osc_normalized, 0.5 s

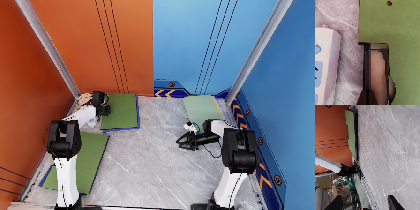R 297 -176 105, -5 94 -35, 1 -35 -94, 55. L 578 299 47, 59 13 -80, 12 -99 -7, 6. Camera -56 -40 835, 65 -2 -76, -2 -100 1

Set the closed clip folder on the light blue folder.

[0.000, 0.000, 0.000, 0.000, 0.000, 0.000, -0.19, 0.001, -0.003, -0.008, -0.007, 0.003, -0.004, 1.00]
